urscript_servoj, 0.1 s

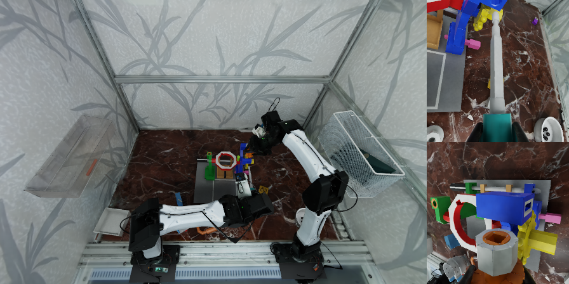R joints 16 108 110 -72 -25 24, 384 -116 224, 16 49 -85, -2 -86 -50, 37. L joints -77 97 77 -28 -37 -74, 192 -104 193, 69 -38 -61, -4 -87 50, 23. Camera -111 61 894, 64 -1 -77, -1 -100 0
servoj([0.2851, 1.8929, 1.9206, -1.2556, -0.4329, 0.4128]) # right
rq_move(152) # right
servoj([-1.3479, 1.6974, 1.3415, -0.4940, -0.6394, -1.2861]) # left
rq_move(191) # left

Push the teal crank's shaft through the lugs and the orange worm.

servoj([0.2923, 1.8966, 1.8925, -1.2180, -0.4321, 0.4208]) # right
rq_move(255) # right
rq_move(255) # left
